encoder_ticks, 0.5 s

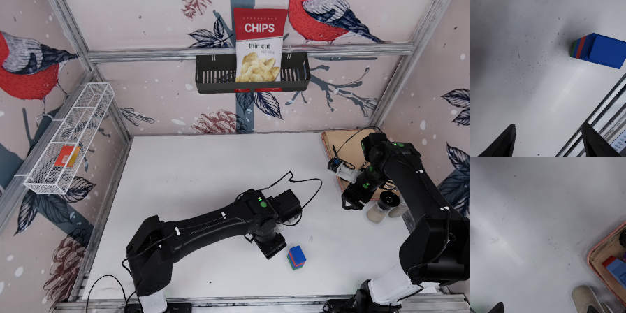R joints -4 92 83 -77 -5 -53, 299 -309 159, 9 10 -99, 75 -67 0, 80. L joints -62 102 87 -65 0 -4, 170 -26 130, 8 -15 -98, -85 -53 1, 64. Camera -121 61 885, 64 0 -77, -2 -100 -2
2000,3094,2992,1177,1992,1444,80,1338,3214,3042,1313,2043,1997,64

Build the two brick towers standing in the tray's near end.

2369,2926,2780,1213,1968,1304,81,1621,2917,2799,1311,2032,1998,65
